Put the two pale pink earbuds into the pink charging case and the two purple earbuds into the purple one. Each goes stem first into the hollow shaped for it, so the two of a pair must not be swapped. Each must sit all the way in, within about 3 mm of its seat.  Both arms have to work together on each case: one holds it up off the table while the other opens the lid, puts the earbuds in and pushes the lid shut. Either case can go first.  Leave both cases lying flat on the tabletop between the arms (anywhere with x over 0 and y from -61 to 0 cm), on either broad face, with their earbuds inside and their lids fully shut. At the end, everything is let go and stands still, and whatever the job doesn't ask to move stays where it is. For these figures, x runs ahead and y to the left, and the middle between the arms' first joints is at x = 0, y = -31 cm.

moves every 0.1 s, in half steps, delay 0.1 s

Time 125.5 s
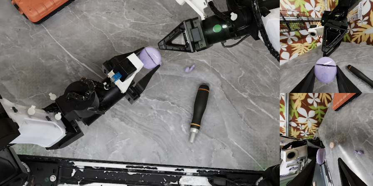C573 R516656328411545491536581546053 L509658323575502566565516426049

R502504506
hold
hold
hold
R496490494505498492500 L498500502500500500506
R491476487511496485500 L500500502
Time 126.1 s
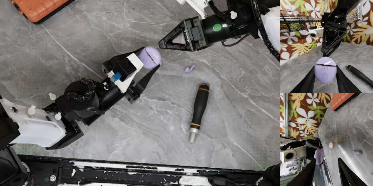C573 R516657329412546491537580546053 L509658323575502566565516426049

R483474479511496487500
R476476468507496491500
R476490468506498496500
R480506475
R485526483
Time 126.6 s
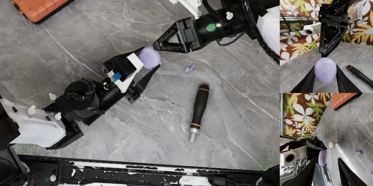C573 R513654326415552492541576551053 L509658323575502566565516426049

R485538489
R490534497
R494530500
R496526500 L500494498
R498524500 L502492496
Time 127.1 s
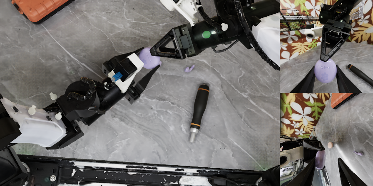C573 R512659326415551493541575551053 L509659323575503566565516426049

R500524500 L502492496
R502522500 L502492498
R504522502 L500492498
R506520504 L500492498
R508518505 L500494498
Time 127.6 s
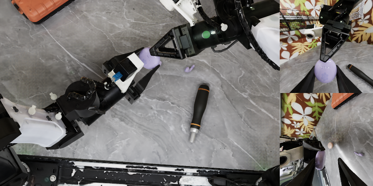C573 R511659326414551492540576551053 L509659323575503566565516426049

R511516507 L500494498
R515514509 L500494498
R517514511 L500494498
R517514513500502494500 L500494498
R517514515500502494500 L500494498
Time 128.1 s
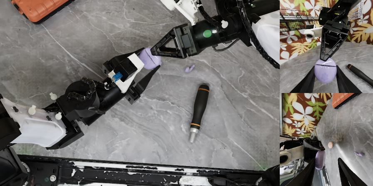C573 R512659326414550491539576552053 L509659323575503566565516425049

R517516515500502494500 L500494500
R519516517500504494500 L498496500
R519516517502504494500
R519514517502506494500
R515510511502504494500
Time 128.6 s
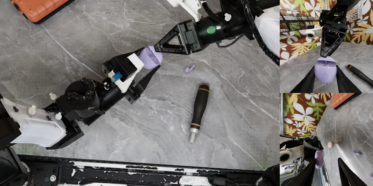C573 R514658328414549491539577551053 L509658323575502566565516425049

R510504505500502494500
R508498501500500494500 L498504500
R506494498 L498510502
R506492496 L498518502494498506500
R504496494 L498522502495498508500
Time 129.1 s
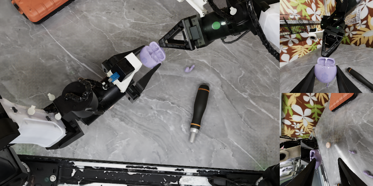C573 R516657330415552493541575552053 L510655322576497565565516425049

R502500494 L500522502495498508500
R500500496 L498522502495498508500
L498518502496498506500
L498512502
L498506502
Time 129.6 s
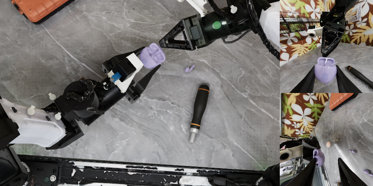C573 R517657330415552492541575551053 L510657322576500565564516425049

L498506502
L498504500
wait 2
R506498500510494497500 L503504490498514500490
R512494501522488496500 L507502481496530498490
R514498505534480494495 L508502463494544496490
